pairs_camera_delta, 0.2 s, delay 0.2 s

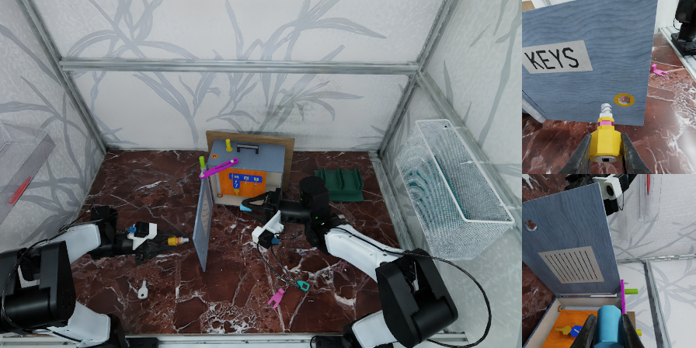R -36 86 792, -96 -9 25, -9 -78 -62, 21. L -253 190 835, 93 2 36, 17 85 -50, 27. Camera 902, 2 -65 -76

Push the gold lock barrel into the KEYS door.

R: position x=+9 y=+6 z=+20 rotation rx=-16.1 ry=+5.2 rz=+3.0 grip=-21 | L: position x=+18 y=+30 z=+13 rotation rx=-8.3 ry=+1.9 rz=+1.9 grip=-27
